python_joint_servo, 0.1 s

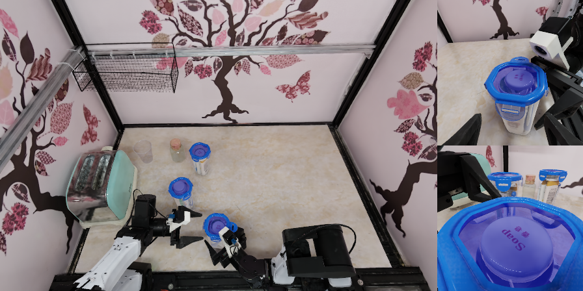R joints 87 114 25 76 47 9, 142 63 84, 77 62 -15, 63 -78 1, 89. L joints -7 55 13 -6 72 50, 153 125 133, 8 -97 -23, -99 -7 -8, 72. Camera -124 55 875, 64 0 -77, -2 -100 -1
right.servo_j([1.521, 1.989, 0.438, 1.334, 0.824, 0.150])
right.gripper.move(0.089)
left.servo_j([-0.123, 0.955, 0.225, -0.101, 1.260, 0.878])
left.gripper.move(0.072)

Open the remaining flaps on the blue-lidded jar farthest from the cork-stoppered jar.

right.servo_j([1.509, 1.997, 0.436, 1.345, 0.823, 0.149])
right.gripper.move(0.088)
